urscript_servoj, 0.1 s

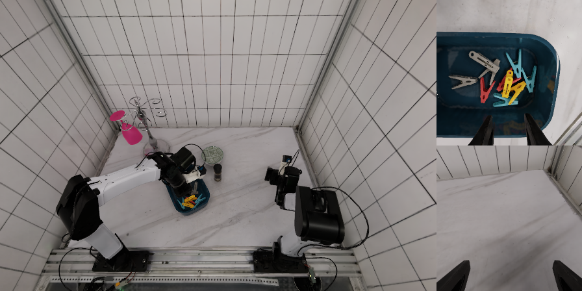R joints -10 89 22 41 -5 2, 376 -357 83, 89 -7 -44, -11 -99 -7, 93. L joints -42 95 72 -56 4 17, 248 69 117, 11 -19 -98, -86 -51 0, 32. Camera -145 -74 870, 65 1 -76, 1 -100 -1
servoj([-0.1680, 1.5508, 0.3761, 0.7088, -0.0866, 0.0337]) # right
rq_move(0) # right
servoj([-0.7293, 1.6540, 1.2544, -0.9708, 0.0650, 0.2941]) # left
rq_move(167) # left

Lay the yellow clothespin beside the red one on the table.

servoj([-0.7296, 1.6595, 1.2479, -0.9501, 0.0641, 0.2914]) # left
rq_move(168) # left
